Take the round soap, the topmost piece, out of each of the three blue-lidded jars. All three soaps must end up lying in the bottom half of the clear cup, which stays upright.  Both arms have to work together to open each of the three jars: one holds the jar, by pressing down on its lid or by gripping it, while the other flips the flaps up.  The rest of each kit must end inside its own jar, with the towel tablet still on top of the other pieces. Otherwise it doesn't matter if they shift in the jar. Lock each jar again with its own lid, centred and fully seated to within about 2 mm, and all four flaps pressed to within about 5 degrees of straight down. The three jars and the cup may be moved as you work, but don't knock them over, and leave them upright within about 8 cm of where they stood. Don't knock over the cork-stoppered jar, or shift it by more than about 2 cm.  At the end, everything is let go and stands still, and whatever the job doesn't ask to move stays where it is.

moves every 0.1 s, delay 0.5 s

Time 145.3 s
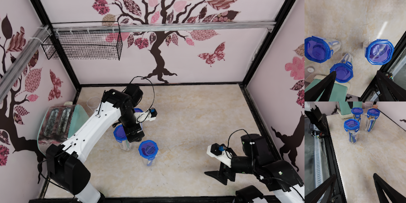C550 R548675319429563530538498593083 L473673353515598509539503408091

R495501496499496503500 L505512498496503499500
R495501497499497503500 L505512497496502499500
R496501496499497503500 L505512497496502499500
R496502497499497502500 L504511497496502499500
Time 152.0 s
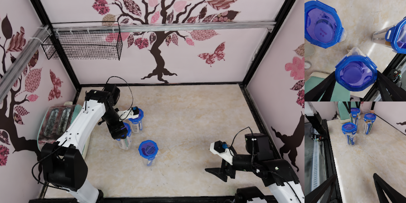C550 R549676321425558531538500593083 L458680357518598506543498410086

L505496464499496500490
L505497462499495500490
L507497461500494501490
L508498460500493501490
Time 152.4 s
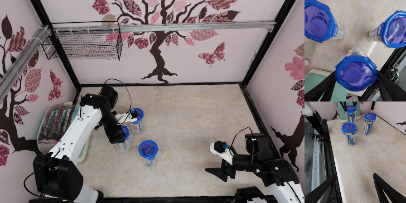C550 R549676321425558531538500593083 L457677350518598508542499409086

L511498461500491501490
L512498462500490501490
L519498465501490501490
L523498467502490500490
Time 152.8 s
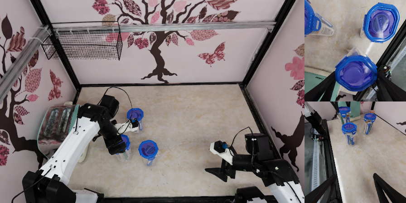C550 R549676321425558531538500593083 L459677338519598507543498410086

L531498470502493499490
L535498473502494499490
L543498480502496498490
L548498486503498498490
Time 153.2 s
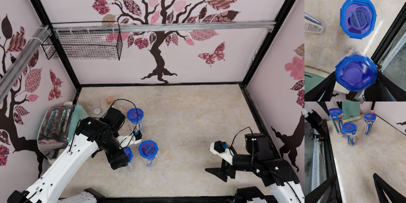C550 R549676321425558531538500593083 L463676324518598507544498410086

L553497497503498498490
L558493505504499497490
L559490515505498496490
L557491520505499496490
